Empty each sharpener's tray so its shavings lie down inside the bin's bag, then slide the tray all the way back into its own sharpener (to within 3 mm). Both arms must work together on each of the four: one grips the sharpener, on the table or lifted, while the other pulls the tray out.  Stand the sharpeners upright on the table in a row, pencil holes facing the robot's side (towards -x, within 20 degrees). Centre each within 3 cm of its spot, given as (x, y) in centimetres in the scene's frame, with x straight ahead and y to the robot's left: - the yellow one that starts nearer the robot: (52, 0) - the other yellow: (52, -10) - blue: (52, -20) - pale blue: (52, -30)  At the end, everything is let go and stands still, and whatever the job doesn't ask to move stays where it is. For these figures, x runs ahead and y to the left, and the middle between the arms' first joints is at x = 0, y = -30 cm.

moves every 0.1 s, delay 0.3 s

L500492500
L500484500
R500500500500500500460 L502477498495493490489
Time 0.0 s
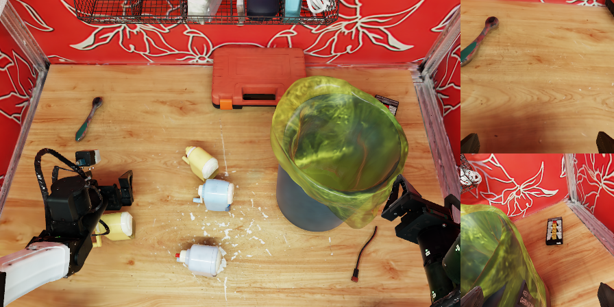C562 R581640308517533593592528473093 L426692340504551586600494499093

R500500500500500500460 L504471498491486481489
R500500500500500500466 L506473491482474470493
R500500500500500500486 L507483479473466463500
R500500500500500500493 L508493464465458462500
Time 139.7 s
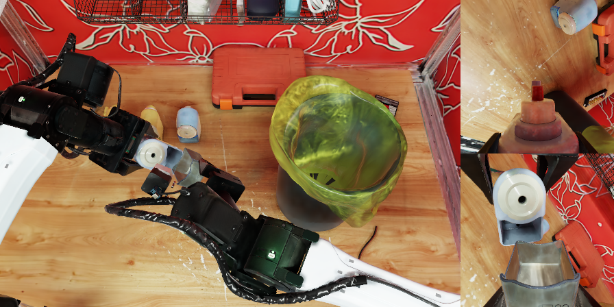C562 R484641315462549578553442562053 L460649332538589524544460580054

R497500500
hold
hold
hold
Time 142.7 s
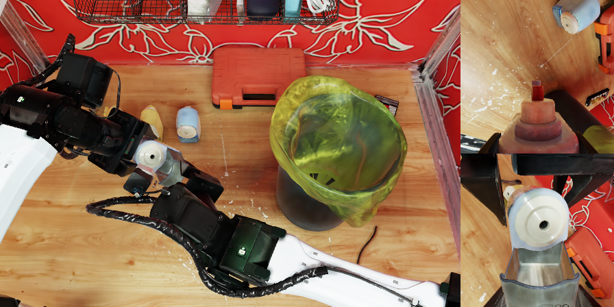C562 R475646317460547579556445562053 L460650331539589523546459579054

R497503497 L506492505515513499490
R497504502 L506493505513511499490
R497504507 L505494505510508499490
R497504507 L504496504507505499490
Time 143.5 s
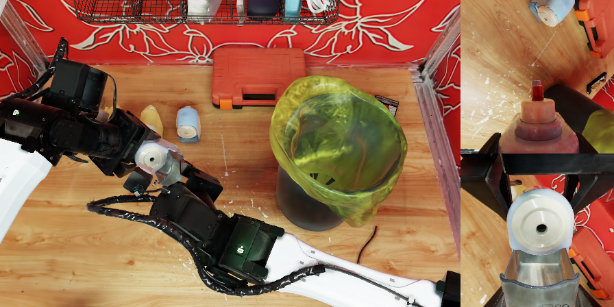C562 R474647318460547578557446562053 L461649332543585530557449564054

R498502500 L502497502
R498502500 L501498502
R498502499 L501498502
R498502499 L501498501
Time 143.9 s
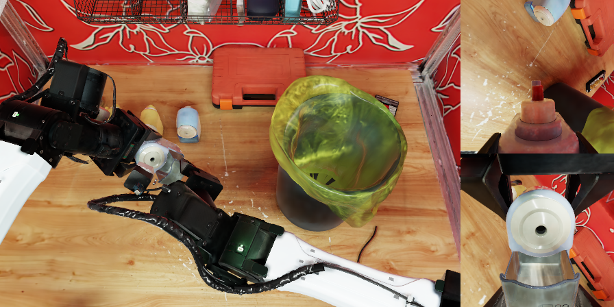C562 R474647319460547578556445562053 L461648332544584531558447562054

R498502499
R499502499
R499502499
R499501498
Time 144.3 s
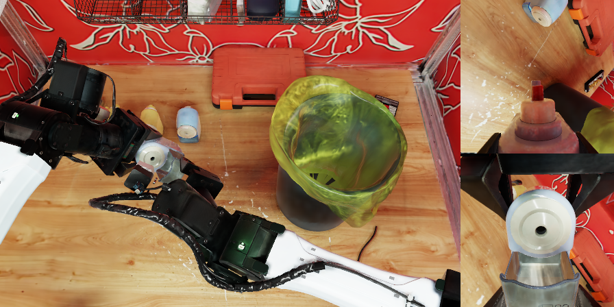C562 R474647319459547578555445562053 L461648333544584532558446562054

R499501498
R499501499
R499501499
R499501499
R499501498
hold
R498505509500501500490
R496509520
R496509520
R498506514
R501502507
R503501504
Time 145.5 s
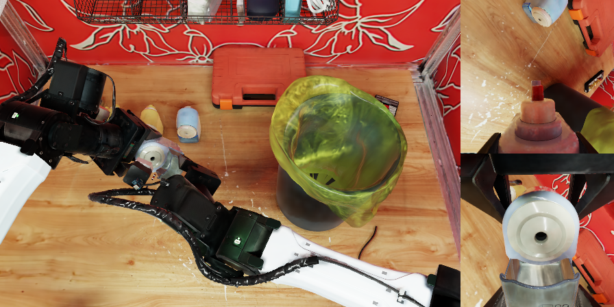C562 R473649323459548578556446563053 L461648333544584532557446562054

R504501504502502499529
R504500504502502499529
R504500504502502499525
R506498504502503500500 L498502499
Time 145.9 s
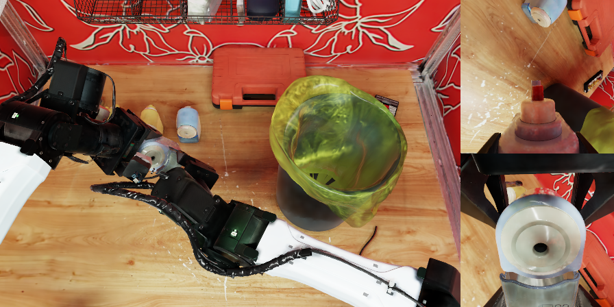C562 R472649324458548577555446563056 L461648333545584532557446562054

R506496504502504501500 L497504499
R506496504502503501500 L498504499
R505496503502503501500 L498504498
R506492497502503501500 L498504498
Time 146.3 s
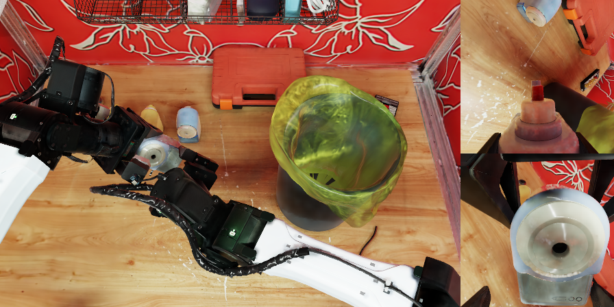C562 R471651324457549576553445565081 L462647333546582533557444560054

R507487491503502502500 L498504499
R509482487503502502500 L498504499
R509478483502501503500 L499503500
R506479487502501504500 L499502500
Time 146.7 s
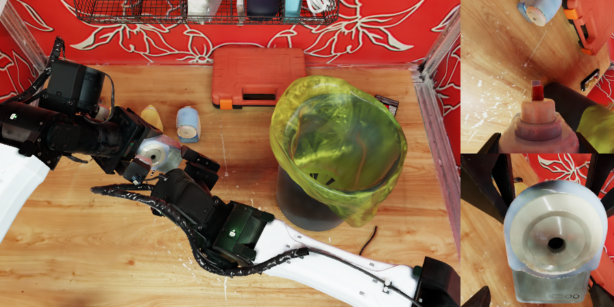C562 R473651324460548578554444562081 L462647333546583533557444561054

R506486492501501503500 L499502501
R505494495 L499502501
R503497496 L499502502
R502496496
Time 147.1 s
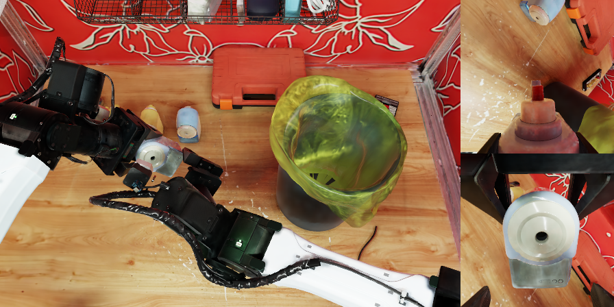C562 R474646321459545580555443561081 L462647332545583532557445561054

R502495496
R502495496
R502496497
R501498498
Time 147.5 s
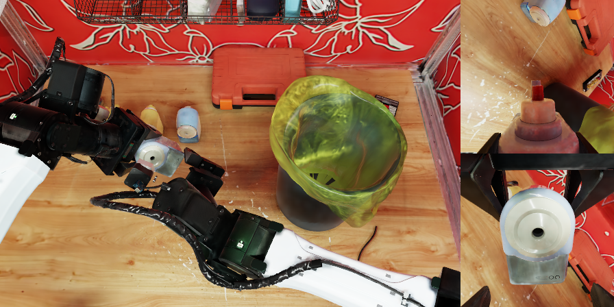C562 R474647321460545580556443560081 L461647333545583532557446562054

hold
R500502500
hold
hold
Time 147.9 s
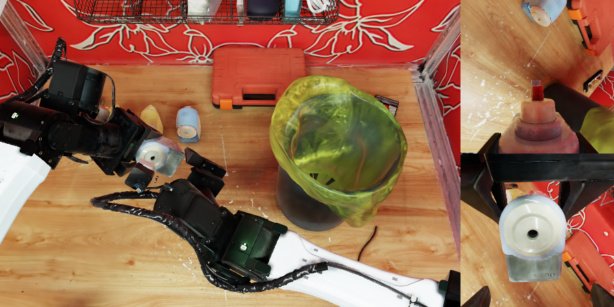C562 R475645320459545580557444560081 L461648333545584532557446562054

hold
R512494499497502500500 L508507505502505504490
R525487499495505500500 L516515511503510509490
R544475497491509502500 L527527520505516516490
R557465497489512505500 L535535526508521520490
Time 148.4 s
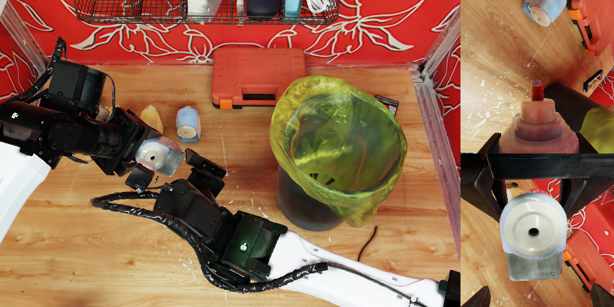C562 R475646320460546579556444561081 L461648333544584532558446561054

R571459498486516508500 L539541533512525524490
R577459496484518509500 L539543538515526527490
R581467492481521511500 L540544544517527529490
R582475488479523512500 L540544548519527530490
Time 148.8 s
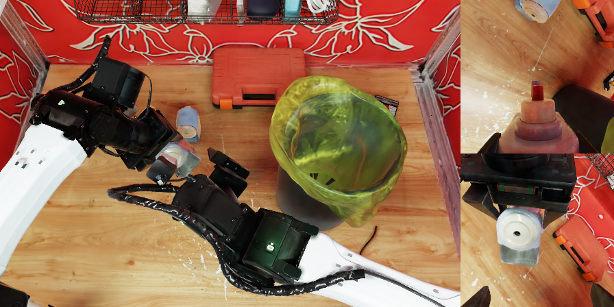C562 R491637318467551579565451558081 L473659338536590526577456546054

R583484486478527513500 L536543550519525529490
R584488484477529514500 L532542551519523528490
R580491483479531515500 L524537552517518524490
R577493482481533516500 L518532552515515521490
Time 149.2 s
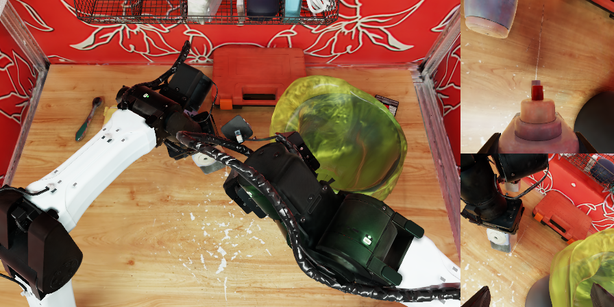C562 R517623317479558578584470545081 L488676351519593530596476515054

R564496482485530514500 L506523550511509515490
R553498483487527513500 L497517548508505510490
R530501487491516508500 L491514538505502507490
R514503492494508505500 L486515530502500506490
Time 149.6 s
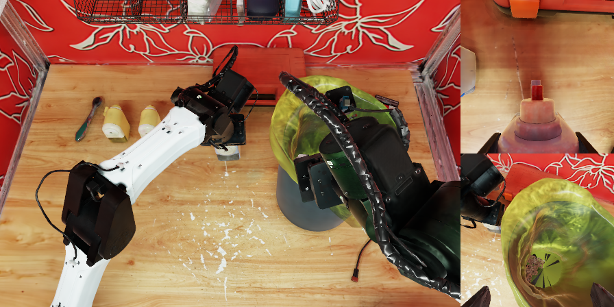C562 R542618314496568574598490515081 L498689366508591540600493495054

R503502495496502503500 L483517520500499505490
R500501497497501502500 L486519512499499505490
L490515504498499505490
R499498499 L494508502499499504490
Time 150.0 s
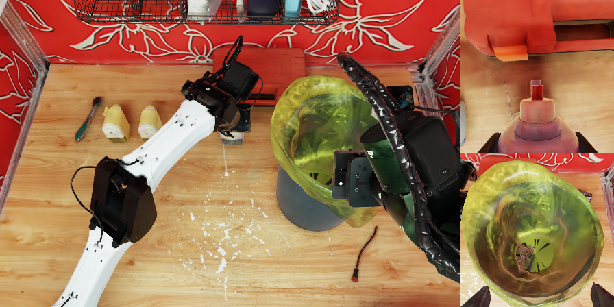C562 R550618311502572569600496501081 L499693378508589545600495492054

R499498501 L495504501500499503490
R498499502 L493505499499499503490
R499502502 L493505499499499503490
R500502502 L493505499499499503490
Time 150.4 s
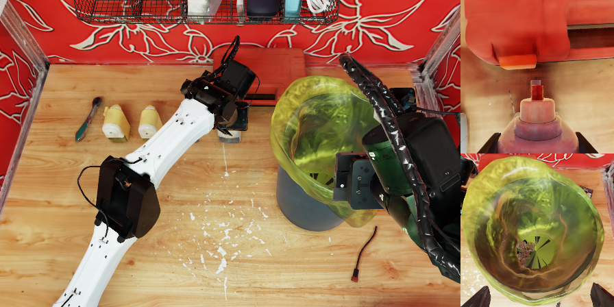C562 R550617310501573569600498501081 L498695379507589544600496492054

L494505499499499503490
L494505499
L495505499
L497504499
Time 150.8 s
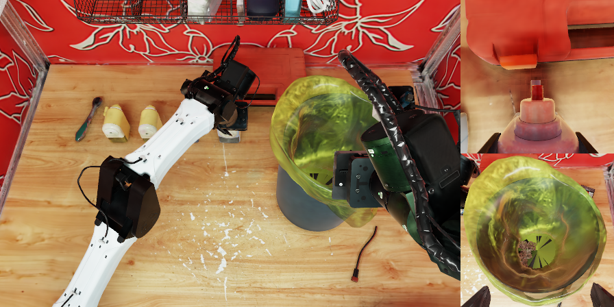C562 R550618310501573568600498501081 L497695379506590544600497492054

L498504499
L498503500
L498503500
L499503499
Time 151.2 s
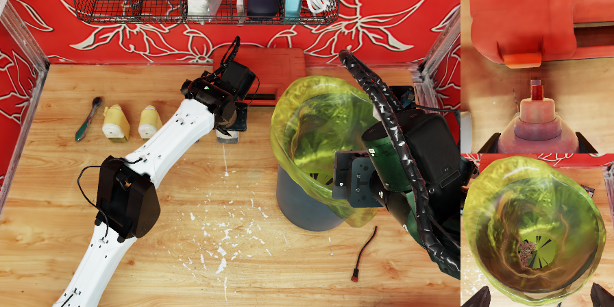C562 R550618310501573568600498501081 L497695379505590544600498492054

L499503499
L499503499
L499503499
L499503499
L499502498
L499503498
L499503498
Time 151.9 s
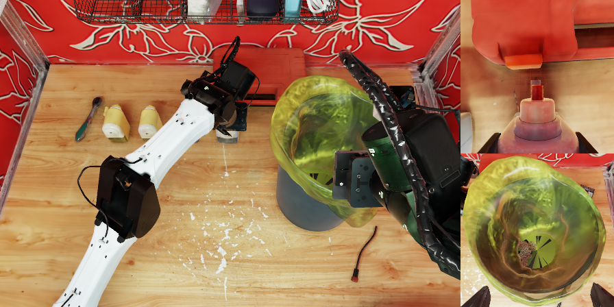C562 R550618310501573568600498501081 L497695379505589545600499492054

L499502498499500500525
L499502499499500500525
L499502499499500501522
L503495501
L505494502
L506494502
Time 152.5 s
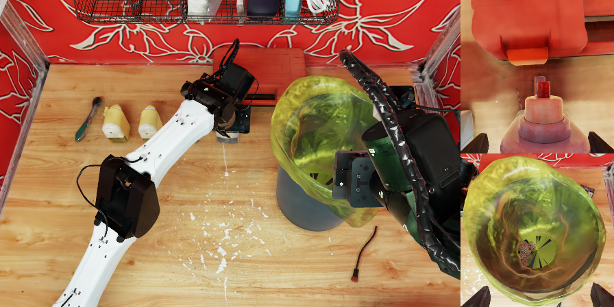C562 R550618310501573568600498501081 L495698379503590542600500493078

L507490497
L506487491
L503478482
L503467474
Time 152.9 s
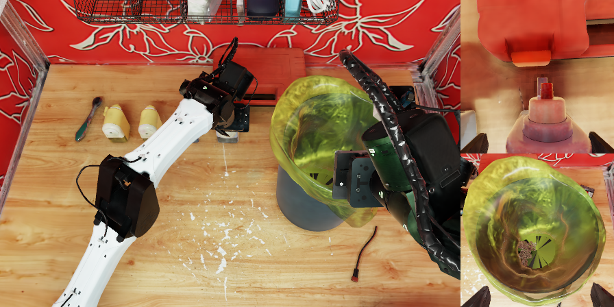C562 R550618310501573568600498501081 L495696379504590543600499493078

L504454473502500498500
L505444478506500496500
L502445481506499496500
L499454481505499497500
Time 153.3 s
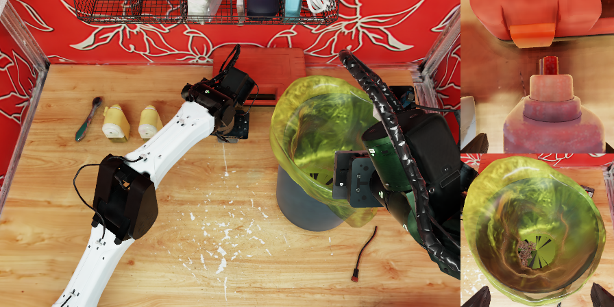C562 R550618310501573568600498501081 L495697373501592539600502492078

L489462476503500499500
L479469468502501501500
L468468462504502501500
L463464464508504499500
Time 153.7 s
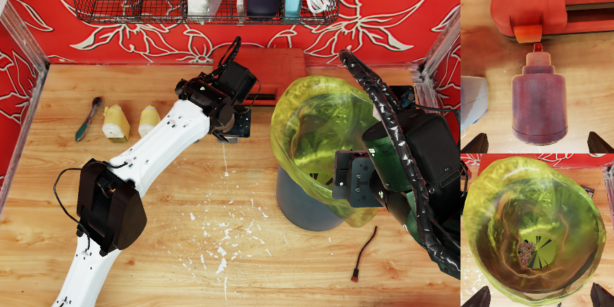C562 R550618310501573568600498501081 L494685367503591541600500492078

L458464465512505497500
L456467468515505495500
L454472472517504494500
L458476475519504494500
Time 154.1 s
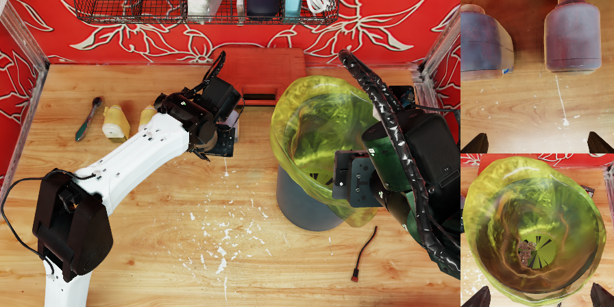C562 R550618310501573568600498501081 L482682351500592538599504488078

L467479481519504494500
L474480486519504494500
L487482497515503495500
L496485503511502496500
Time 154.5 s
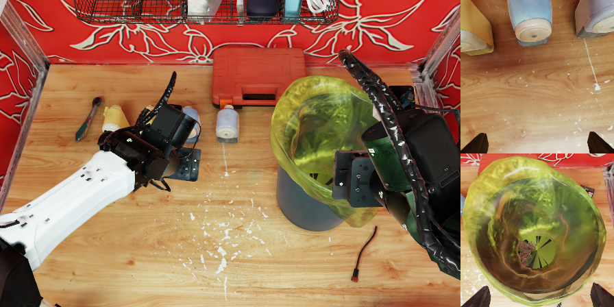C562 R550618310501573568600498501081 L465678338504588548599503486078

L503487507508502497500
L503491505506501497500
L501492503505501498500
L501493502505501498500
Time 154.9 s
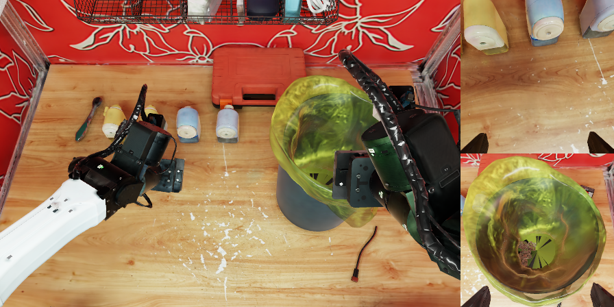C562 R550618310501573568600498501081 L461676337507583555599502484078

L500493501504501498500
L500493500503500498500
L501494501
L500498500
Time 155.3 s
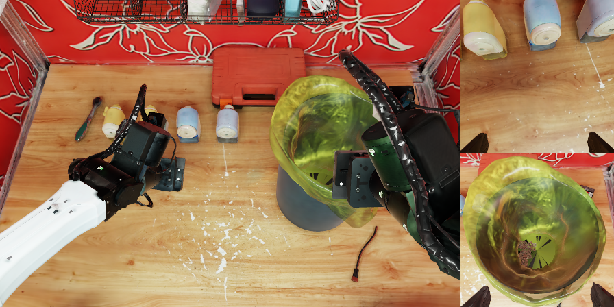C562 R550618310501573568600498501081 L461675337508582557599502484078

hold
hold
hold
hold
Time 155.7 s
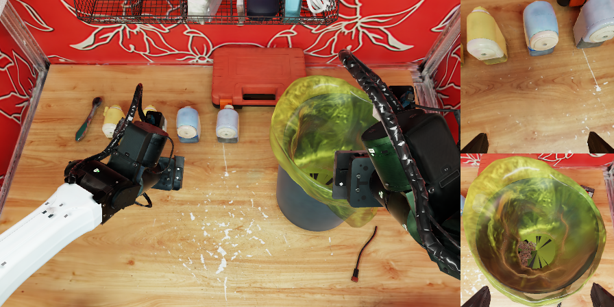C562 R550618310501573568600498501081 L462674338509580559599501483078

hold
hold
hold
hold
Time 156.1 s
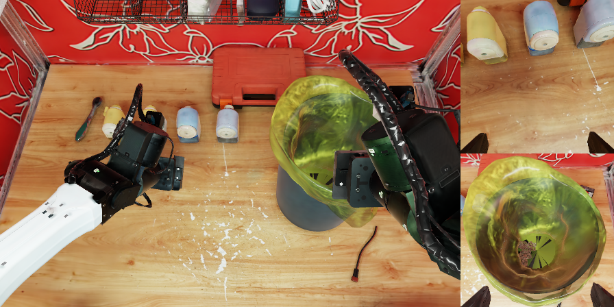C562 R550618310501573568600498501081 L461674338509580559599501484078

hold
hold
hold
hold
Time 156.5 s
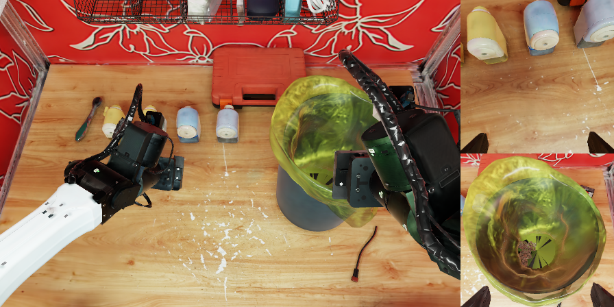C562 R550618310501573568600498501081 L461674338509580559599501484078

hold
hold
hold
hold
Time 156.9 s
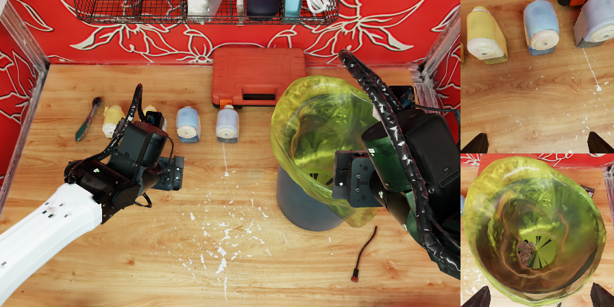C562 R550618310501573568600498501081 L461674338509580559599501484078

done
